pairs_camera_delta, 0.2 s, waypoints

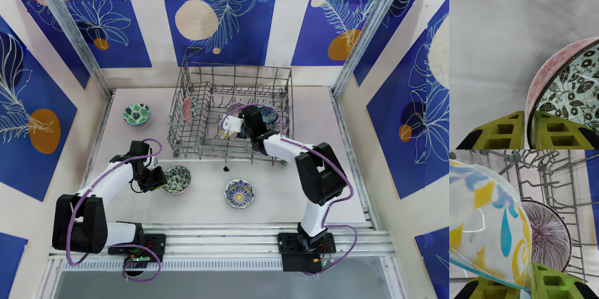R 64 -126 1024, -28 -42 86, 21 -90 -37, 6. L -243 138 975, 33 37 87, 88 -44 -14, 5. Camera 960, -1 -51 -86

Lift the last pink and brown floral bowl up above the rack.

R: position x=-2 y=+0 z=+2 rotation rx=-1.0 ry=+3.8 rz=-1.2 grip=-6 | L: position x=+0 y=+0 z=+0 grip=-5
